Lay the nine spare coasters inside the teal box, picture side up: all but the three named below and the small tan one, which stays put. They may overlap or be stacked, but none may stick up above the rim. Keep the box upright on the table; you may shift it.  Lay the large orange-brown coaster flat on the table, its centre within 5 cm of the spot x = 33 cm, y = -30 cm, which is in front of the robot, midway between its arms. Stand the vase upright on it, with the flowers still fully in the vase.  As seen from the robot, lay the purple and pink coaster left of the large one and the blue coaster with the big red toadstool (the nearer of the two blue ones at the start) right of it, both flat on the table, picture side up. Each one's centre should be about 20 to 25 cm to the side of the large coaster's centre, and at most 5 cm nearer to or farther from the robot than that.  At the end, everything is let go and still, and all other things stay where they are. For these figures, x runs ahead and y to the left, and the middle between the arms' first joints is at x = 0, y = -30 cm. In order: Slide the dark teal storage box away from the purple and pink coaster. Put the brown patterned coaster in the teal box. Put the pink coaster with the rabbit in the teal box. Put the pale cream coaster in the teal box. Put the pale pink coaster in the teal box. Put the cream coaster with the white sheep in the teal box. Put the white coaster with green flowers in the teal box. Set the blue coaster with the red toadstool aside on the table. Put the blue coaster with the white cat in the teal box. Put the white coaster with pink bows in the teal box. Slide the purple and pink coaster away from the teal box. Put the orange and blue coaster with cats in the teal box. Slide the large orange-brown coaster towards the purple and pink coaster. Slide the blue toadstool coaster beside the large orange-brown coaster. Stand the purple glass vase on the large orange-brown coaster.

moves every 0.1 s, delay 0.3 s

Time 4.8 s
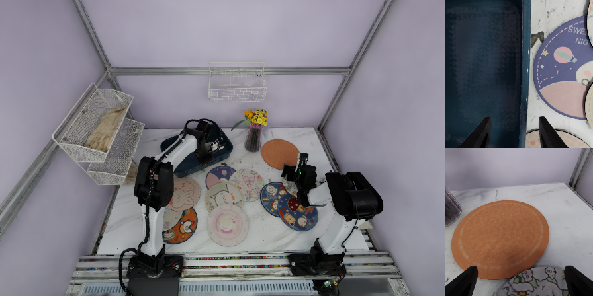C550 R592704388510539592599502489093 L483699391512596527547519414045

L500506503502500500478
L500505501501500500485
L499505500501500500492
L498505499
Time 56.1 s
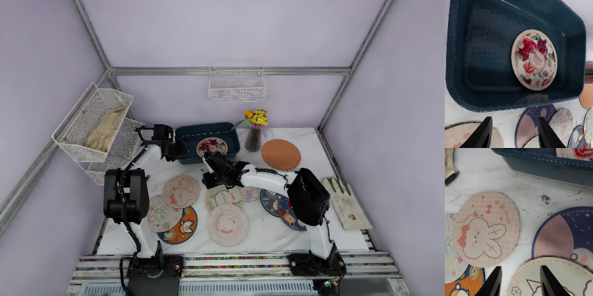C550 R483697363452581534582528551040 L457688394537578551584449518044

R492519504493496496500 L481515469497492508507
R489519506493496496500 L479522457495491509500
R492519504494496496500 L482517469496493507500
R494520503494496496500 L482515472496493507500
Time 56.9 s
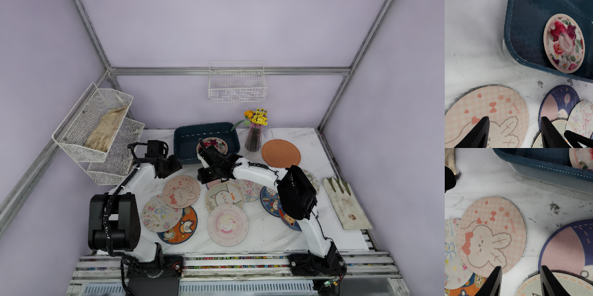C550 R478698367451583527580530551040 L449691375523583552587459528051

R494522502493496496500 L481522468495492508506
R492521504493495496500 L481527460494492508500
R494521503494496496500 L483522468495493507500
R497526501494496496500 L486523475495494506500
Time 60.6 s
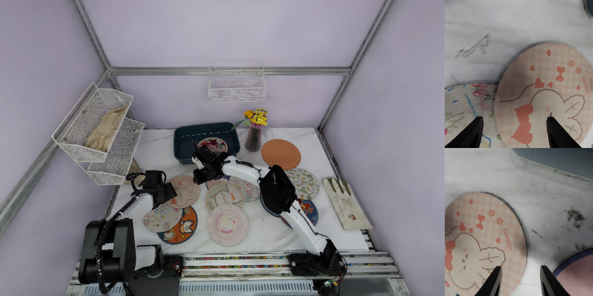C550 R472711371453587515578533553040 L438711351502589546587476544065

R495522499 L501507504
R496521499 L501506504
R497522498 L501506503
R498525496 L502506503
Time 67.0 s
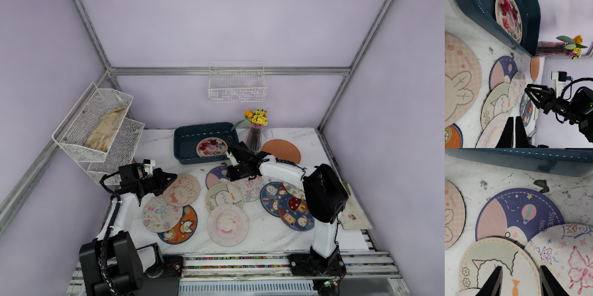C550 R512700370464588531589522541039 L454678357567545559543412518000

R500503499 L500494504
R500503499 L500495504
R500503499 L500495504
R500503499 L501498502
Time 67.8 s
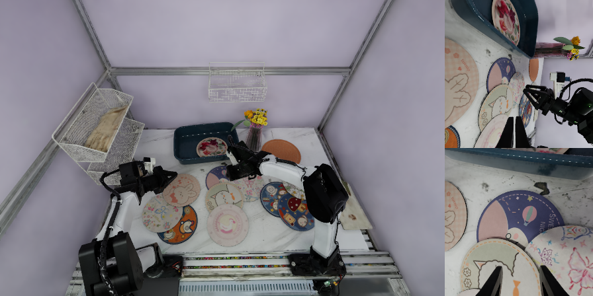C550 R511699370464588531589522541039 L455676358567545560544412517000

R500502500
R500502500
R500502500
R500503499
R492503500500498501500 L496504492499499503514
R484503501501496501500 L492508485498498506506
R470503502503492502512 L485514473495496511507
R460502502505489503512 L481520463493494515500
R460500500505488503507 L482523463492494514500
R457499500506487504509 L482531463490493515507
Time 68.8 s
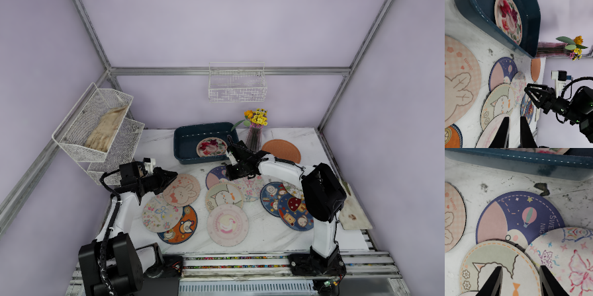C550 R509700372464588531588521542044 L453677356564548560547414518006

R455498502506487504509 L480535464488492516506
R460498502506488504505 L482532469489493514500
R457499501506487505509 L481531472489493515507
R456500500506486504509 L479532475488493517507
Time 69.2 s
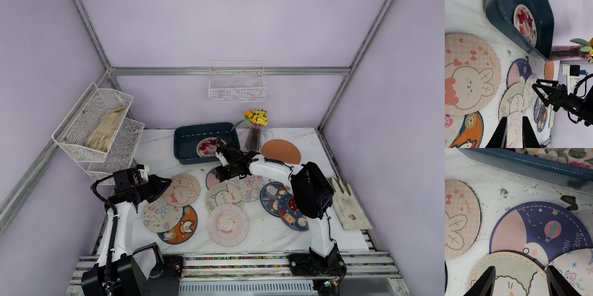C550 R497701373459586530583521552058 L447681348551559563558423526015

R460499501506488504505 L482529478489493515500
R457499500506487504509 L480529482489492516507
R456500499506486504509 L478530486489492517507
R461499500505488504505 L480528488490493515500
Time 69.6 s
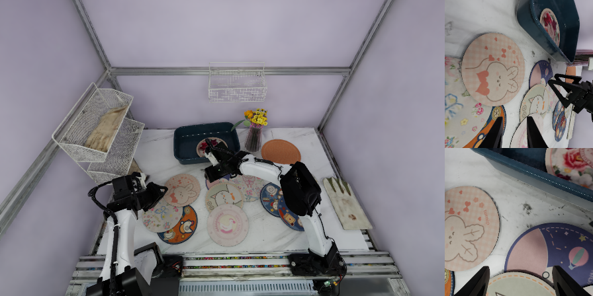C550 R485702374454584529576520562067 L442686342536570561566434536022

R461502497504487503509 L480528493490492515507
R463503495504487503509 L479526498491492515507
R463503496504488503505 L480525501492492515500
R475505493502490501500 L483519499494493511500
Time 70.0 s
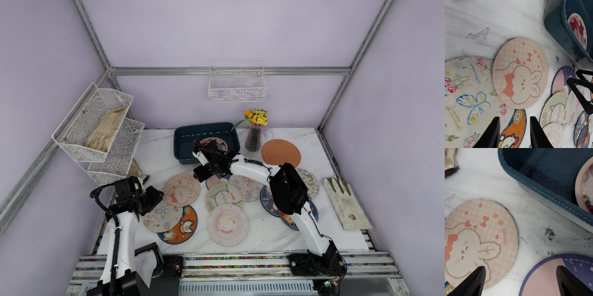C550 R475702376449581529569519570078 L437692340523578558572446544030

R481509492501492500500 L486515499496494509500
R485512493500493500500 L488512499497494507500
R485514494500494501500 L491513499496495506500
R486515494500494501500 L492513498496496505500
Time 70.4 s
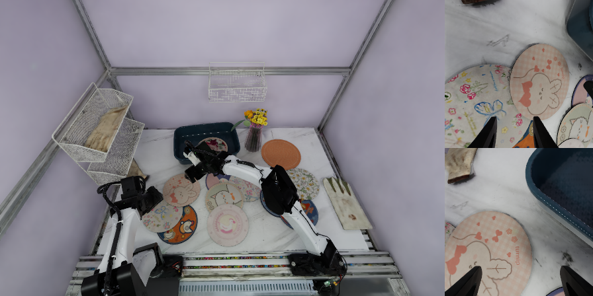C550 R465702376444578527561517577084 L432697342509584554575459551035

R488511493500495501500 L493512497496496504500
R489508494501496502500 L495510495497497503500
R490506495501496502500 L497508494498498502500
R490507496501497503500 L498508494498499501500
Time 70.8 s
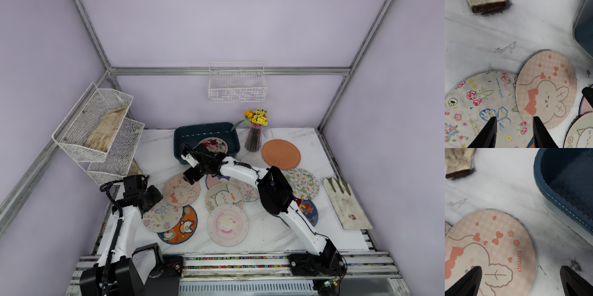C550 R463706376444579526559516579084 L430698343504585553576463554035

R491510495501497502500 L499508493
R492510495501497502500 L499508493497499501500
R493509494500497502500 L499506494
R494509494 L499503496
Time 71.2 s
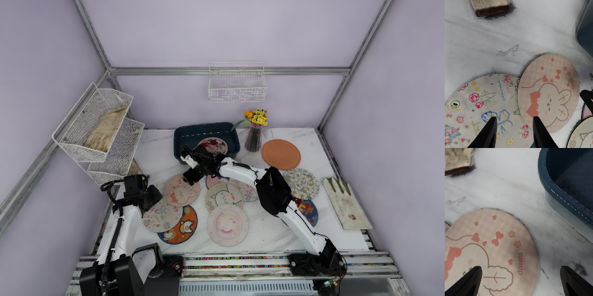C550 R462708376443578525558516580084 L430699343502585553576464555035

R495510493 L500502497
R496511493 L501502497
R496511493 L501501498
R497510493
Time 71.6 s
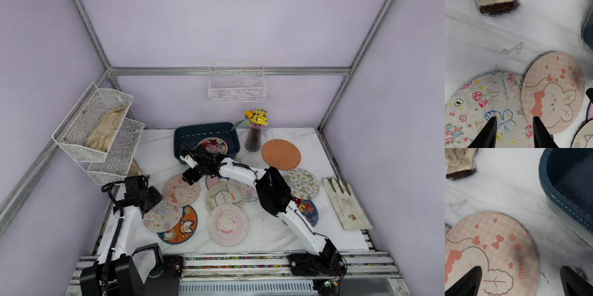C550 R461707377442577526558516580084 L429700342501586552575466556035

R497507495
R498502497
hold
R500498501
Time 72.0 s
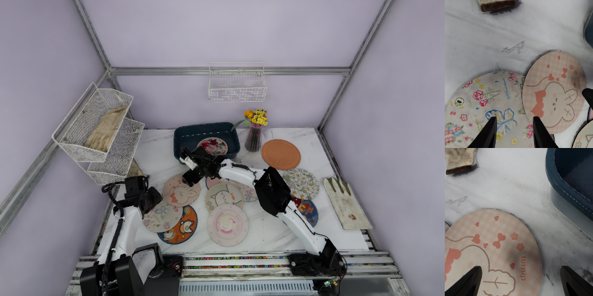C550 R460710375442578524556517581084 L429700342501586551575466556035

hold
hold
hold
R499503501500498499500
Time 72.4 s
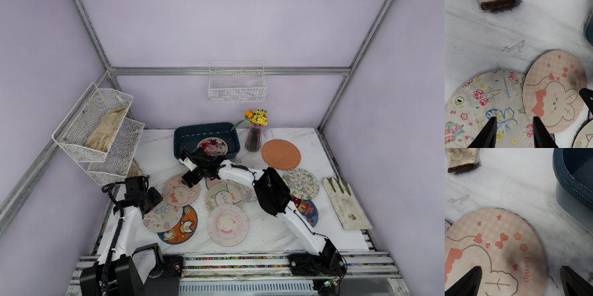C550 R460710375441577524555517581084 L429701342501586551575466556035

R496506502500495499500
R494512503500492499500
R492515503500490500500
R495514501500492500500
R498510500500495500500
R500507502
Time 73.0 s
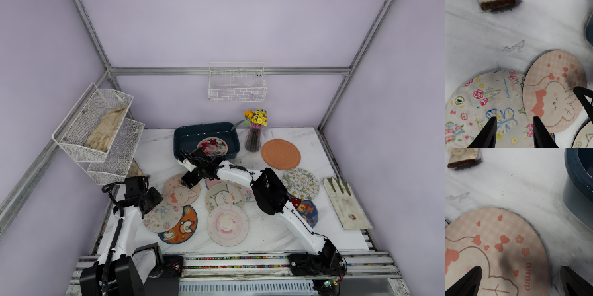C550 R458713375440577521551517584084 L429701342501586551575466556035

R501510502
R501510502
R502511501
R502510498
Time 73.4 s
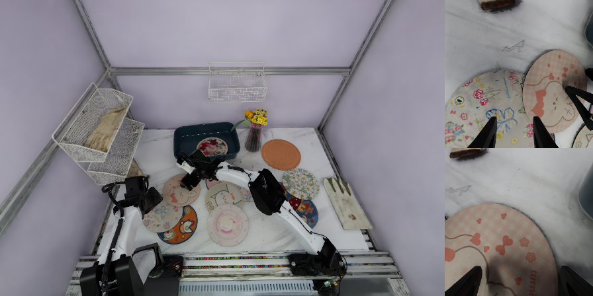C550 R456716374438577518546516587084 L429701342501586551575466556035

R501510494
R498509487498500498500
R496510481497501497500
R493510473496501497500
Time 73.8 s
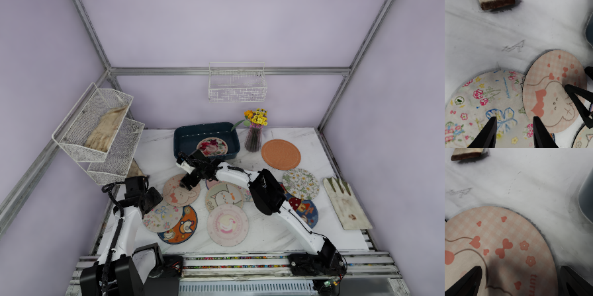C550 R456716375437576519545516588084 L429701342501586551575466556035

R492510467496501496500
R496508470494501496500
R501507475493501495500
R507504485493501495500
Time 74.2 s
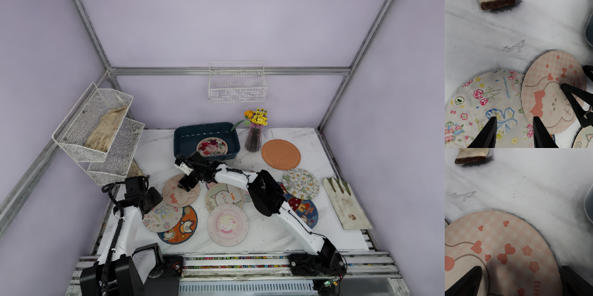C550 R453716372436574521545513588084 L429701342501586551575466556035

R511500493493501495500
R513491495493501495500
R514482497493502495500
R517475498491505496492 L500501501
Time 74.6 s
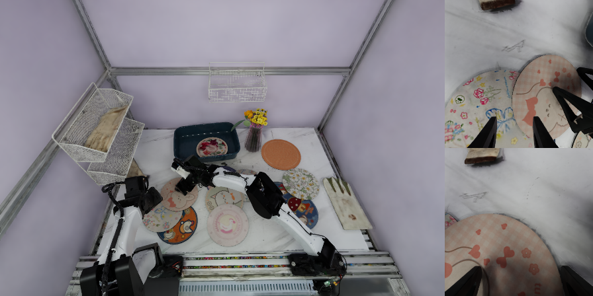C550 R451717369436574521545513589084 L429701342501586551575466556035

R518468499490509498492 L501502502
R521465502488514500480 L502503502
R522462503487517502484 L502505503
R522460505487519504476 L502507503
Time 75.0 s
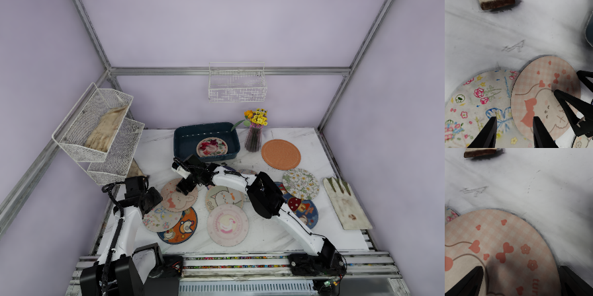C550 R453716368439577518546515588079 L429701342501586551575466556035

R521460506488520505483 L501509503
R516468506490517505484 L501514502
R512477505493513504493 L499516502
R508483504495510504500 L499517502
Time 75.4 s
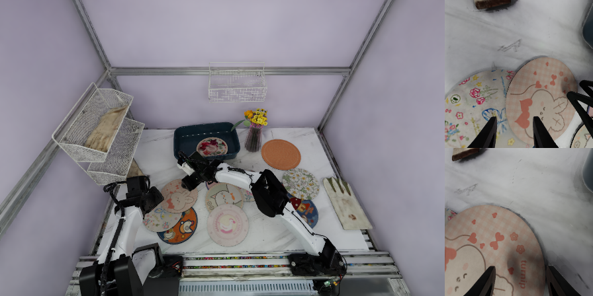C550 R459713369443580517559526576046 L431701343502586551576466555035

R506484503497508503500 L498514503
R502481505500506504500 L498511503
R499478507502505505500 L498511503
R499479508502504505500 L498511502
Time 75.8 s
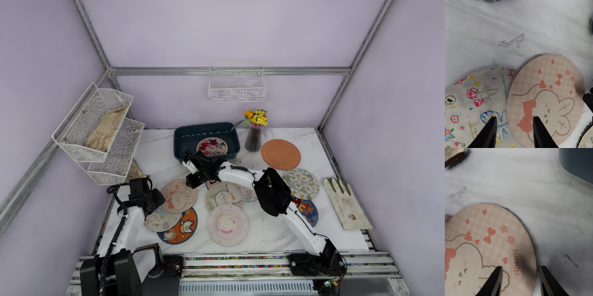C550 R462714368444581517566531569039 L431705342502586550576466556035

R499481507502504505500 L498512502
R499479507502503505500 L498509501
R500479507502503504500 L498506501
R500477507502503504500 L498503501
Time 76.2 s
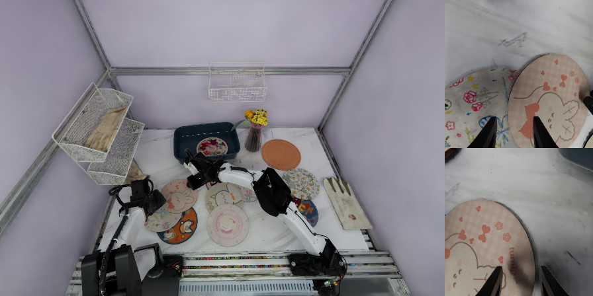C550 R463716368444582517567532567039 L431708343502586551576466556035

R500477506502503503500 L498503501
R500477506502503503500 L499504500
R500477506502503503500 L499504499
R500478506502503503500 L499503499
